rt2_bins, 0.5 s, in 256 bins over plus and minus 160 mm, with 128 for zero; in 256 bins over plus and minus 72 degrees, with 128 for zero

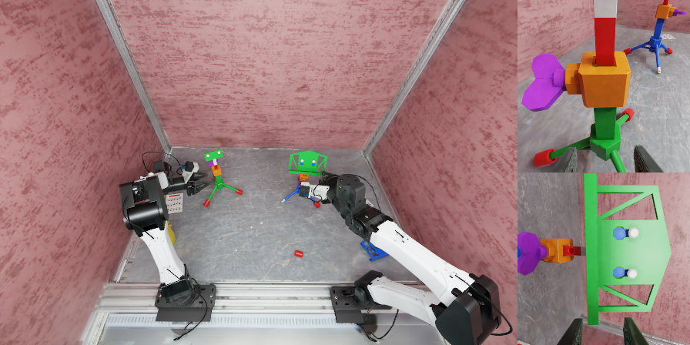R 348 -174 267, 93 16 -34, 35 1 94, 35. L 433 290 127, 40 -89 -24, -91 -41 -1, 46. Camera -120 75 863, 63 -2 -78, 0 -100 3

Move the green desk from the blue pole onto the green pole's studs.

0 128 128 128 128 128 128 162 128 128 128 129 128 128 126
